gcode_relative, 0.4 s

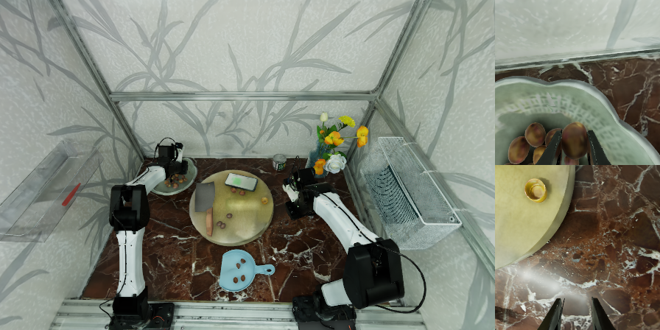R 305 -242 135, 30 12 -95, 35 -94 -1, 31. L 628 258 72, 70 -12 -70, -17 -98 -1, 24. Camera -112 -62 888, 67 -1 -75, -3 -100 -2

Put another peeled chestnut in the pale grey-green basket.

T1 G91 G1 X0.0 Y0.0 Z0.0 A0.0 B0.0 C0.0 S30.3
T2 G91 G1 X-1.4 Y0.5 Z-11.1 A0.1 B2.7 C-0.1 S19.8
